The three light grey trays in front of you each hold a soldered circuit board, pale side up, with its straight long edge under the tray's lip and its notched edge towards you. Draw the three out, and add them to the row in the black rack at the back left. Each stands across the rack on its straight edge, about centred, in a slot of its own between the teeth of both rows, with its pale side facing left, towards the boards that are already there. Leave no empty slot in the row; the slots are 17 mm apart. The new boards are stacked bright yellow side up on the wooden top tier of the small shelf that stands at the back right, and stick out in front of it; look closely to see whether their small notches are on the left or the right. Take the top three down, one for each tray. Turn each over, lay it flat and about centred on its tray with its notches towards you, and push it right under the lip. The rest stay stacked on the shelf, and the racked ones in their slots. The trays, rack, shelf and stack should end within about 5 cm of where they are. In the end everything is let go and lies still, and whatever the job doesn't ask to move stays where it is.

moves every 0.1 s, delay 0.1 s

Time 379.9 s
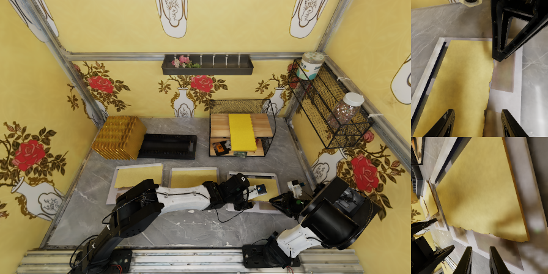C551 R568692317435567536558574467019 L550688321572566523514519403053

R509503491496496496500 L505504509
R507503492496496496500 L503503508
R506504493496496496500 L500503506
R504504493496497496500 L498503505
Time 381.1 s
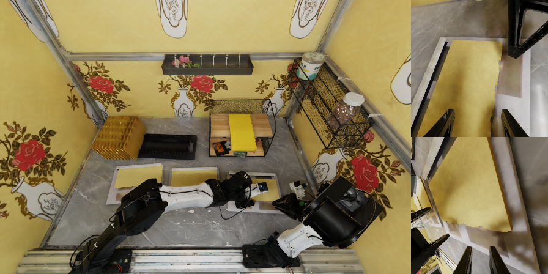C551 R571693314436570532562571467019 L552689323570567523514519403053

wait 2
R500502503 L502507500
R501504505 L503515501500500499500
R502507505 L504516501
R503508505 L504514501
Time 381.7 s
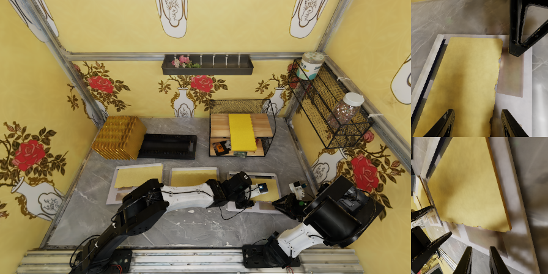C551 R571694314436570531561571466019 L552692323570568523514519403053

R504509503 L503508501501500497500
R505510502 L503504501501500496500
R506510499 L502505505
R506511497 L500506509
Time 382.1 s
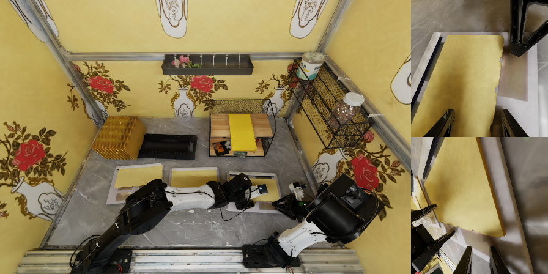C551 R571696314435569531561572466019 L553694323571567523514519403053

R506509497 L499505514
R506510497501500496500 L499503518
R505510498500499495500 L499502520
R506510497500500495500 L498502519
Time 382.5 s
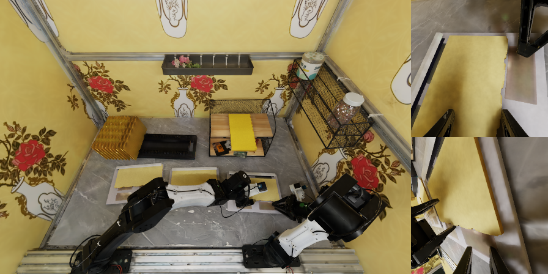C551 R571696314434567533559574467019 L554695326572566522513518402053

R506510497500500495500 L496502520
R506510497500500495500 L494502522
R506511497500499495500 L492502524
R506511497499499495500 L491502525
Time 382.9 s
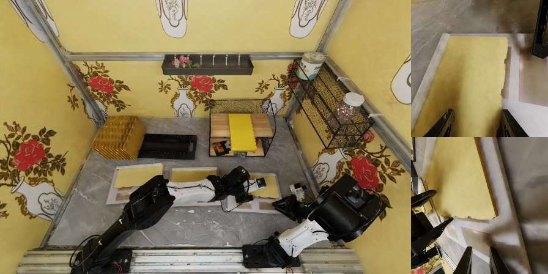C551 R571696314434567534558574467019 L554695330573566521512517402053

R506511497499499495500 L491503522
R506511497499499495500 L491502523502497502500
R505511496498499496500 L490502523503496502500
R506511496498499496500 L490502524503495502500
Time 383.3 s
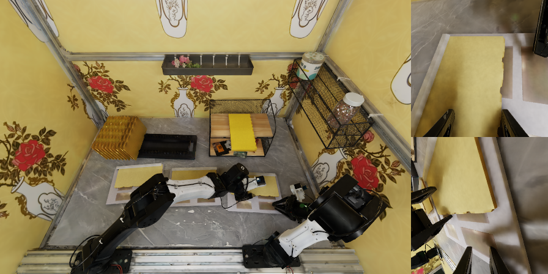C551 R571696314434567534558575467019 L554695331573566517509515402053

R506511496498498495500 L492501515503494502500
R506512495498498495500 L494499505503494502500
R504503497498498495500 L495498498504493502500
R503496499498498495500 L495496492504493502500
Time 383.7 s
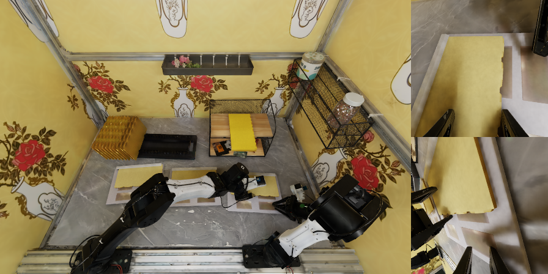C551 R571696314433566535557575467019 L554695331573566516508515401053

R502491500498498495500 L495495490503494501500
R501481503498498495500 L494484486502495502500
R498471506499499497500 L494474481501497502500
R495473507 L494474482
